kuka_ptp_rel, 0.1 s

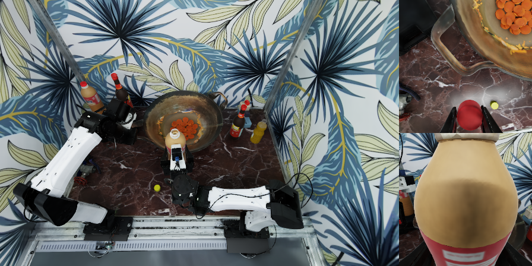R joints 80 79 49 38 70 -6, 217 7 327, 98 17 3, 18 -98 -2, 66. L joints -19 81 89 -75 -5 -10, 300 215 257, 39 -6 -92, -14 -99 0, 28. Camera -128 -67 902, 59 -2 -81, 2 -100 4

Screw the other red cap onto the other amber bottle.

R: PTP_REL {A1 0.40, A2 1.27, A3 -1.39, A4 2.56, A5 -0.02, A6 -0.74}
R: GRIP(25.8)
L: PTP_REL {A1 -2.42, A2 0.21, A3 1.06, A4 -0.93, A5 -0.90, A6 -2.34}
L: GRIP(0.0)
